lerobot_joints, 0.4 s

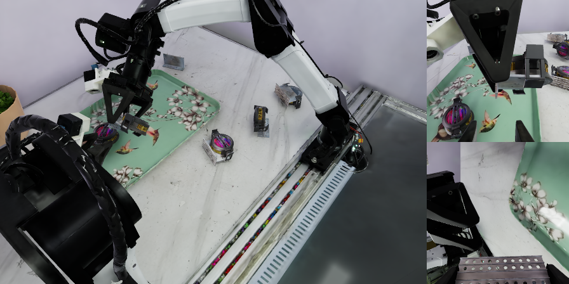R joints 30 132 119 -61 -52 17, 354 74 149, -26 76 -60, 24 -55 -80, 75. L joints 0 97 41 19 72 44, 339 141 144, 24 -96 -16, -96 -22 -15, 29. Camera -127 331 648, 43 -51 -75, -76 -65 1
{"right_j1.pos": 30.4, "right_j2.pos": 132.2, "right_j3.pos": 119.3, "right_j4.pos": -60.8, "right_j5.pos": -51.8, "right_j6.pos": 17.3, "right_grip.pos": 81, "left_j1.pos": 0.2, "left_j2.pos": 96.5, "left_j3.pos": 41.0, "left_j4.pos": 18.9, "left_j5.pos": 72.0, "left_j6.pos": 43.6, "left_grip.pos": 32}

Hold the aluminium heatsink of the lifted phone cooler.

{"right_j1.pos": 30.4, "right_j2.pos": 132.4, "right_j3.pos": 119.6, "right_j4.pos": -61.0, "right_j5.pos": -51.5, "right_j6.pos": 17.2, "right_grip.pos": 37, "left_j1.pos": -0.1, "left_j2.pos": 96.8, "left_j3.pos": 40.9, "left_j4.pos": 19.9, "left_j5.pos": 71.8, "left_j6.pos": 42.9, "left_grip.pos": 32}
